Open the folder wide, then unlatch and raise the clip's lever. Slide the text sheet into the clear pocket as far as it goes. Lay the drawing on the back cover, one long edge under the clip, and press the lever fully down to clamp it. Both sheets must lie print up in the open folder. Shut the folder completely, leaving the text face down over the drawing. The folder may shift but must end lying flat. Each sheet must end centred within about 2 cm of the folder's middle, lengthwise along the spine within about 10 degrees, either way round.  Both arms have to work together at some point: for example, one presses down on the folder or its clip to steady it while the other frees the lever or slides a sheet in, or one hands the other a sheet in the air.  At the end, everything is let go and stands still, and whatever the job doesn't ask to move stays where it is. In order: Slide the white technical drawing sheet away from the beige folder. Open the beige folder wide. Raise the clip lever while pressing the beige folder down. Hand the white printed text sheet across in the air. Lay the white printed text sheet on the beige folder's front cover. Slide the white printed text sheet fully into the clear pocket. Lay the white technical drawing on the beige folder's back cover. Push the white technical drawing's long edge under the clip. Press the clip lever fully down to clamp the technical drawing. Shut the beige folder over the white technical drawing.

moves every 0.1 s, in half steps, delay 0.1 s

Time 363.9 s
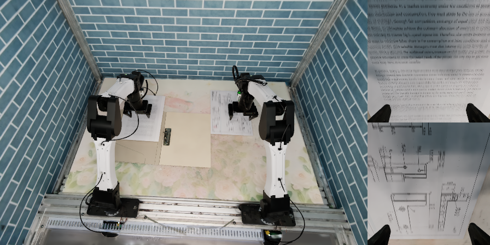C556 R567717407500600499600500496091 L440715410500600503600501492088

L498494494
L500494500
L500496504
hold
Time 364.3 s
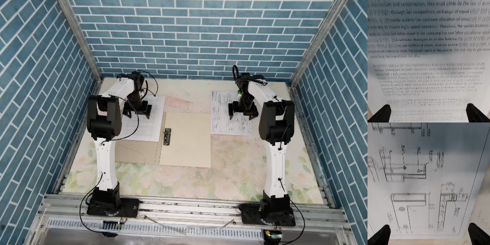C556 R567716407500600500600500495091 L440714409499600501600501491088

hold
hold
L500524504
L501548508
L502560506
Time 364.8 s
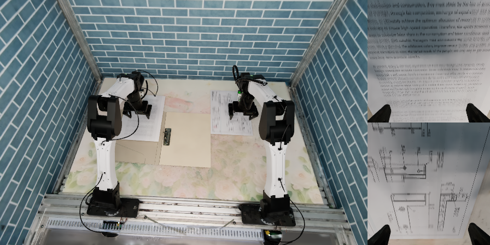C556 R567716407500600500600500495091 L440715409499600501600501491088

L500564502
L500546498
L500530502
L494520496
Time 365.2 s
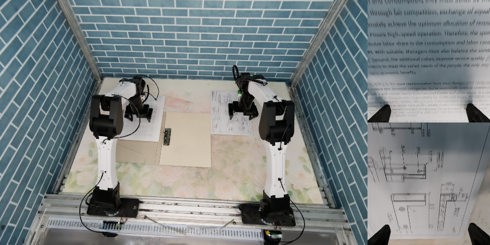C556 R567716407500600500600500495091 L440723410499600500600501491088

L485522487
L482520471
L481520457
L482518443
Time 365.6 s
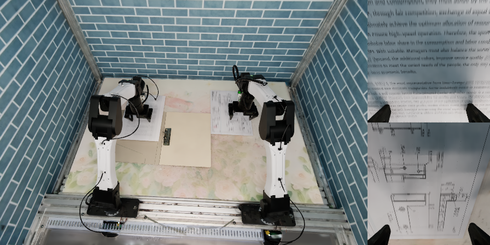C556 R567716407500600500600500495091 L440723409500600503600500490088

L486518437
L487516429
L487516423
L488514417
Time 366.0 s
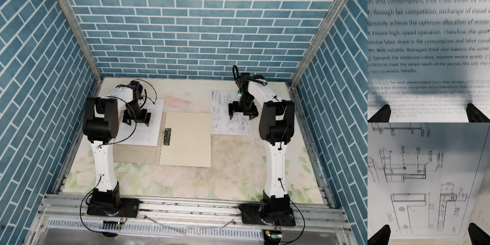C556 R567716407500600500600500495091 L438723401500600503600500490088

L488514417
L491516422
L491512430
L492512442
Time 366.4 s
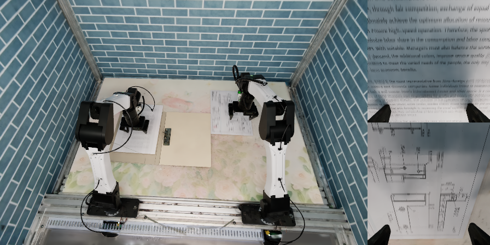C556 R567716407500600500600500495091 L437723391500600503600500490088

L492512448
L493510454
L493508456
L494510464
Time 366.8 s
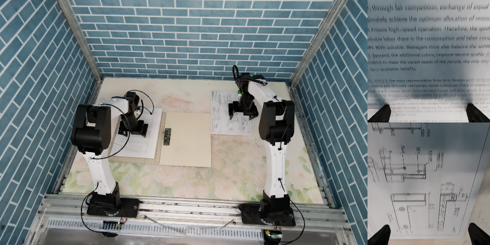C556 R567716407500600500600500495091 L436723386500600503600500490088

L494510464
L494510464
L493510458
L495510458
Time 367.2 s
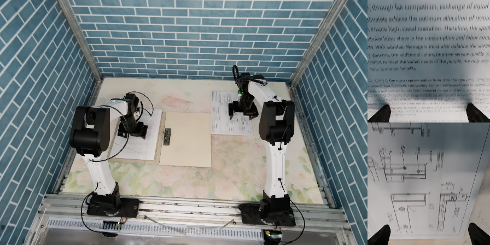C556 R567716407500600500600500495091 L436723384500600503600500490088

L495510464
L496512472
L496512476
L496512476
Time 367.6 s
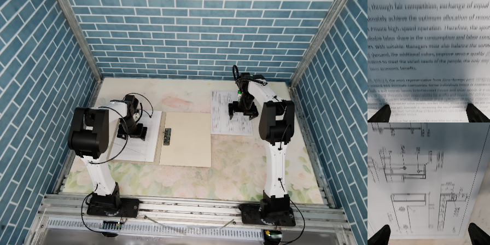C556 R567716407500600500600500495091 L436723382500600503600500490088

L500500500500500500500
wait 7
L500470500
L500438500
L512408493506498500476
L525388484514498499476
L540378469522498500460
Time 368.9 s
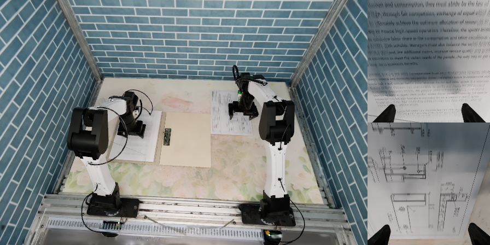C556 R567716407500600500600500495091 L436716382500600503599500490071

L548376463526496500466
L532414474518494501479
L509454483510492501500
L494484494502492504500
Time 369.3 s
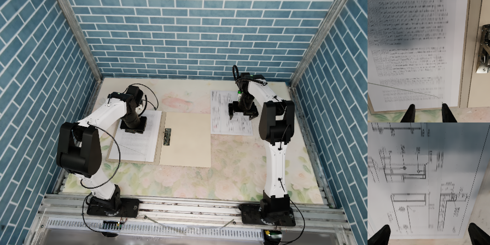C556 R567716407500600500600500495091 L445700377503599513599499488032

L490492499502494504500
L490492503504494504500
L492490505504496504500
L492490505504496502500
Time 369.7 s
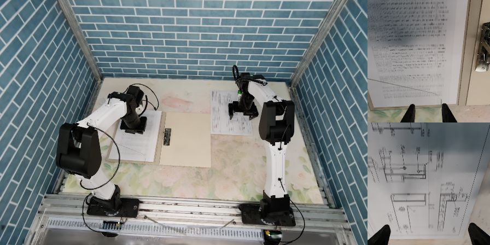C556 R567716407500600500600500495091 L445700377502599513599499489032

L494492504
L496492504
L498492504
L500492502
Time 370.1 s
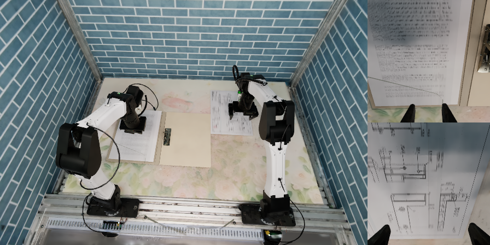C556 R567716407500600500600500495091 L444699377501599513600500491032

L500494502
hold
hold
hold
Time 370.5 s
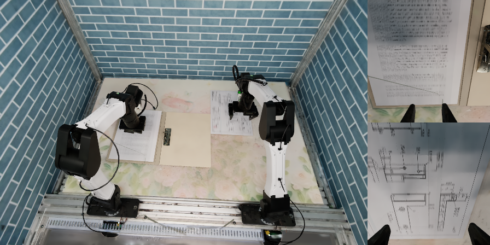C556 R567716407500600500600500495091 L444699377501599514600500491032

hold
R504512498498500500500
R506526496494502500500
R508536493492502501500
R508538493492502501500
R504532496494502500500
R502530498
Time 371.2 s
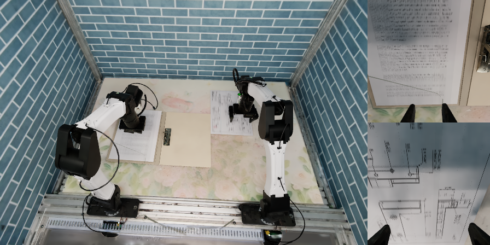C556 R569721406500600495600500494091 L444699377501599514600500491032

R500530498
R500534498
R500536494
R500536494
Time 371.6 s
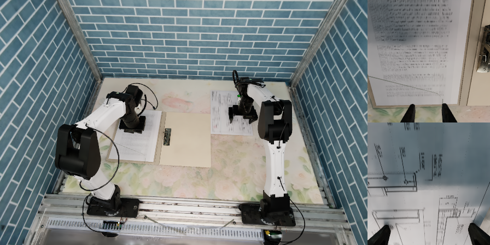C556 R569724406500600496600500494091 L444699377501599514600500491032

R499542492
R499546488
R499552488
R499558488
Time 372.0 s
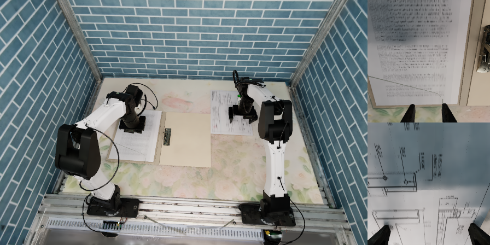C556 R569724407499600496600500494091 L444699377501599514600500491032

R499564488
R499568488
R499574488
R499578486494500500500
